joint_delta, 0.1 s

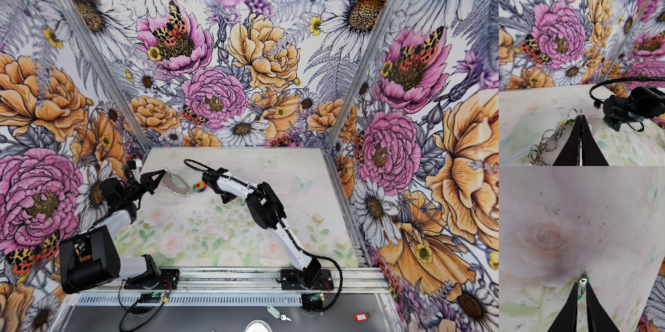R joints 47 139 117 -70 29 25, 371 -18 41, 35 -35 -87, 30 -83 46, 12. L joints 23 76 31 44 62 -21, 351 289 242, 77 -64 -1, -59 -72 37, 2. Camera -149 -83 875, 65 1 -76, 0 -100 0

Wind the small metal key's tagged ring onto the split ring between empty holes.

R501501502488504500501 L500500500500500500498
